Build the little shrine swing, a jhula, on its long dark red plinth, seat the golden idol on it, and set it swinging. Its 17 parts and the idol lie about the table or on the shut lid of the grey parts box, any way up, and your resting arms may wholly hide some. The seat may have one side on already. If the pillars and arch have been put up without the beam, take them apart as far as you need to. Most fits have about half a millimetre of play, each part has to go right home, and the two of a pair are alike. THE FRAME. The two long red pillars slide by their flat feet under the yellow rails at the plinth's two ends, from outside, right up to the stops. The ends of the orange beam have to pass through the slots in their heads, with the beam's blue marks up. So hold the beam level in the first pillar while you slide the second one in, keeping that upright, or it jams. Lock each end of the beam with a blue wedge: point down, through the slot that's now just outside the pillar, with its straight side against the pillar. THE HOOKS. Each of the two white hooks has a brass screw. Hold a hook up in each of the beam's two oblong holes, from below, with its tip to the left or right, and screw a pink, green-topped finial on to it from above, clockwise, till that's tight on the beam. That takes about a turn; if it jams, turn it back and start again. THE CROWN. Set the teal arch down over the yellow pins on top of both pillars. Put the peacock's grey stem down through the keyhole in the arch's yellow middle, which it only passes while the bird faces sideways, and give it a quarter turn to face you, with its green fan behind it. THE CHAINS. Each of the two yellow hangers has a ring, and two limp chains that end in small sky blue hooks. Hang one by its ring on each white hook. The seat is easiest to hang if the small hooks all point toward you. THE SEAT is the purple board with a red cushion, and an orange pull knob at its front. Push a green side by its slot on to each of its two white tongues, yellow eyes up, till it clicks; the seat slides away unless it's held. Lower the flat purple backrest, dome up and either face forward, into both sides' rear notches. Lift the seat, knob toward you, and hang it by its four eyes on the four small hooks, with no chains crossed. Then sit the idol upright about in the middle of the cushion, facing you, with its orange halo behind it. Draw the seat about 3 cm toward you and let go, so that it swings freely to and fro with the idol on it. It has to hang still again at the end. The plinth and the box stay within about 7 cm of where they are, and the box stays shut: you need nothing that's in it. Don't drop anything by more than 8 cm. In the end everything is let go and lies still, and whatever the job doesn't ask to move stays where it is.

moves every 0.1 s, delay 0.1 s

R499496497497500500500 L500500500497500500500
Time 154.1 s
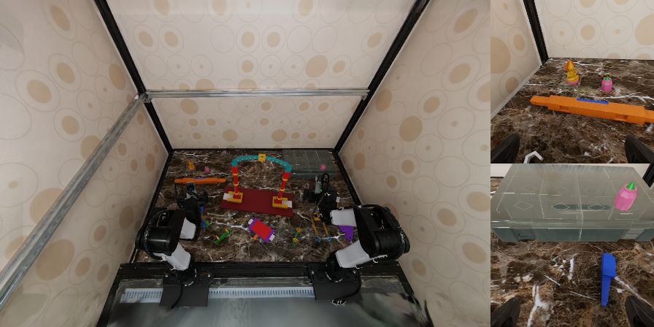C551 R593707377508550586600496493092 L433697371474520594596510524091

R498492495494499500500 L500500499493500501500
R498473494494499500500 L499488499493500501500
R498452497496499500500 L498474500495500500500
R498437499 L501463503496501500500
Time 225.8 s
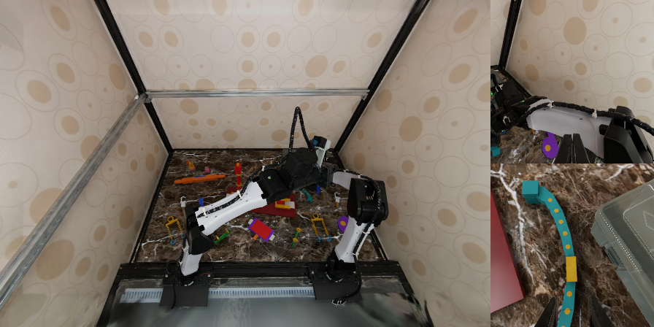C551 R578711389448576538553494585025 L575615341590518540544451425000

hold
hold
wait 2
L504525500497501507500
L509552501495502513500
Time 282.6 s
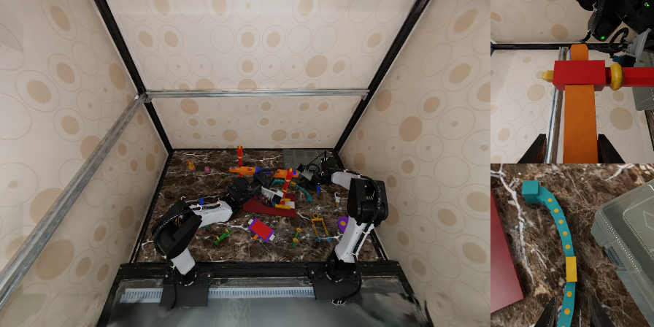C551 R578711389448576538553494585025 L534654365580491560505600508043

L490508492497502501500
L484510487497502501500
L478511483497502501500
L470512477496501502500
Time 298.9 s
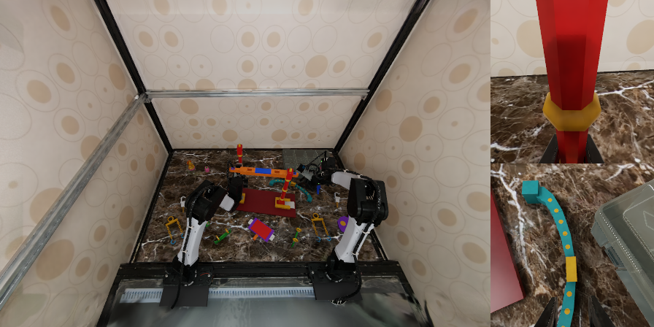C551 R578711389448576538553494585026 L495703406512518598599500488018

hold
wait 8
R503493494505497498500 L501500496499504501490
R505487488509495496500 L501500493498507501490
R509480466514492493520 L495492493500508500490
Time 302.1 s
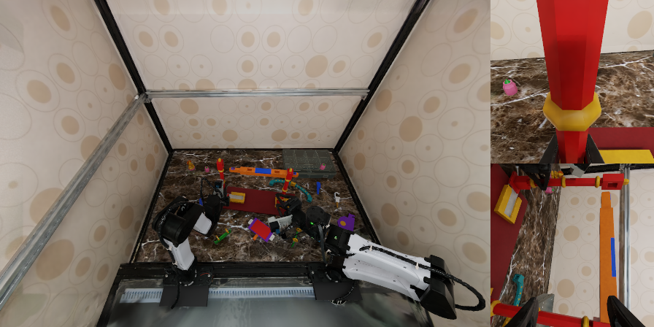C551 R527664345441519579491402516059 L473701376516524596599501483018

R456443554525500513500 L500488500507499498490
R470461541519500509500 L500488500507499498490
R482477529514500505500 L500488500507499498490
R494477514511500506500 L501488500507500498490
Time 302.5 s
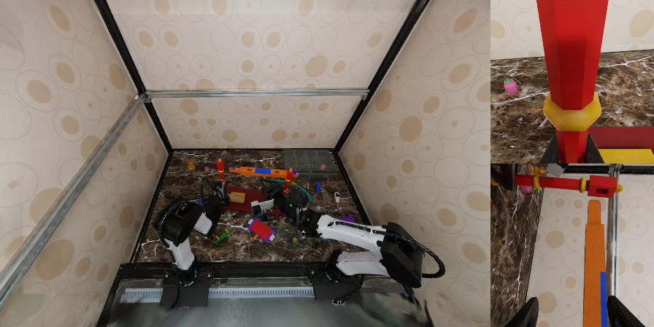C551 R517664357440512579490401507059 L472700376515523596599501484018

R497475508509501506500 L501488500507500498490
R498472505508501507500 L501489500506500498490
R499472505507501507500 L501489501506500498490
R499473504507501507500 L501489501505500498490
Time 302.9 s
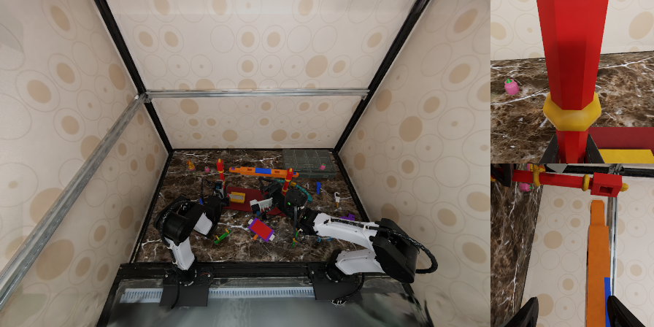C551 R517664358440511579489401506059 L472700376515521596599500484018

R499474504507501507500 L500491501504500498490
R500477504506501507500 L500494501
R500484503504501505500 L500497500
R501491502503501503500
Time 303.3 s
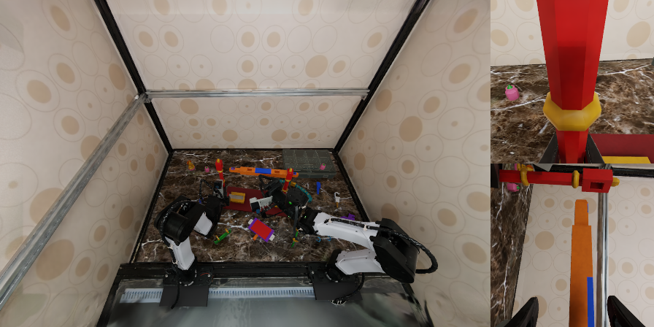C551 R516658359440504580495400501059 L472698376515517597599499484018

R500497501
hold
R501503501
R501504501
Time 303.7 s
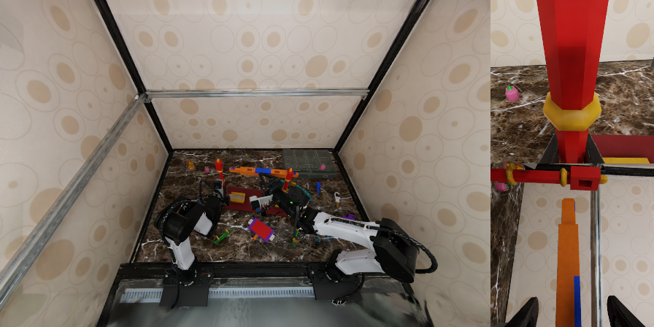C551 R516656359440501580497400499059 L472697376515517597599499484018

R501504500
R500504500
R500504500
R500504500
R500503500
R501502500
R500502500
R497502503
R494501506498500501500
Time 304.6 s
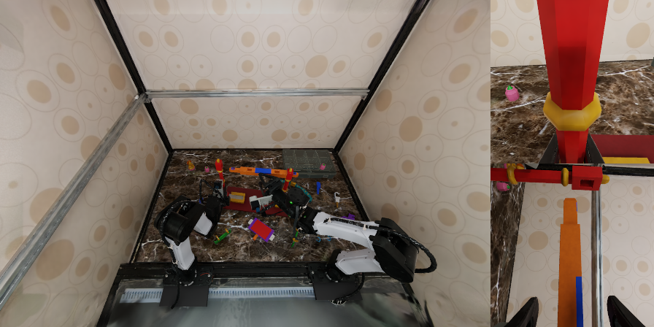C551 R516658359440502580496400500059 L472698376515517597599499484018

R489500514
R487495519
R490493516
R491494513
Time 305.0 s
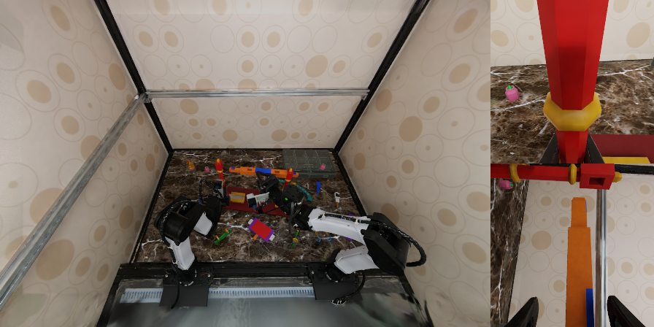C551 R513660365442505581494400501059 L472698376515518597599499484018

R490493510500498503500
R489491511501498503500
R490491509501498503500
R491492507501498503500
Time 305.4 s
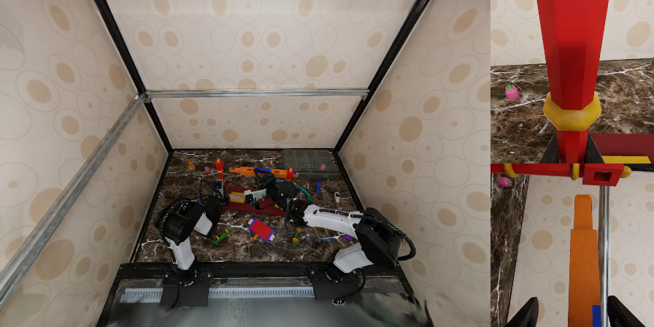C551 R511660368442505581493400502059 L472698376515518597599499484018

R492492507501498503500
R492492506501498503500
R493491506501499503500
R494489505501499504500
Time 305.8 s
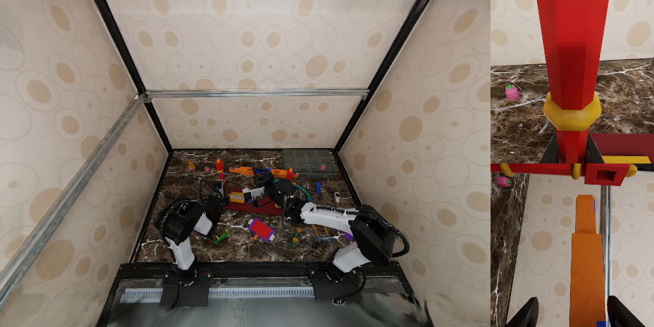C551 R509660370442505581493400502059 L472698376515518597599499484018

R495489504501499504500
R496490502501499503500
R497492501501499503500
R497492501501498503500
